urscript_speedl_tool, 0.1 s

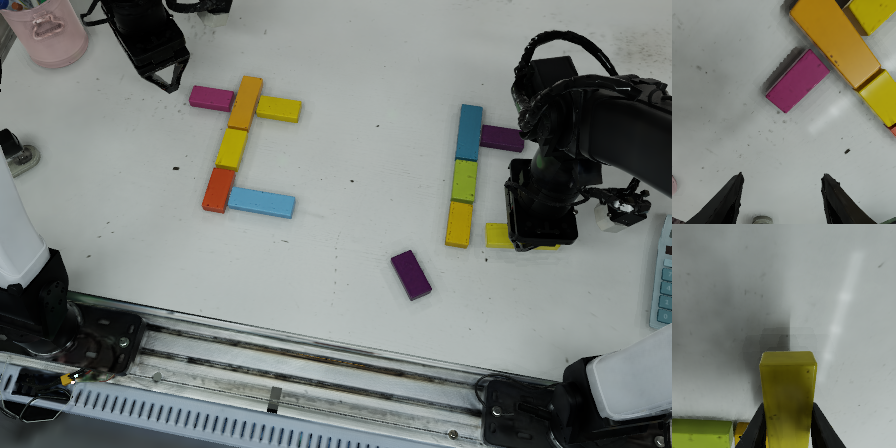R 227 680 315, 0 100 -4, -5 -4 -100, 28. L -232 629 528, -1 100 0, 54 0 -84, 54. Camera 720, 0 90 43, 100 0 0

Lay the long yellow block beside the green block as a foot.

speedl(in_tool([-0.009, -0.006, 0.024, -0.01, 0.01, 0.16]), a=5) # right
rq_move(208) # right
speedl(in_tool([0.000, 0.000, 0.000, 0.00, 0.00, 0.00]), a=5) # left
rq_move(104) # left
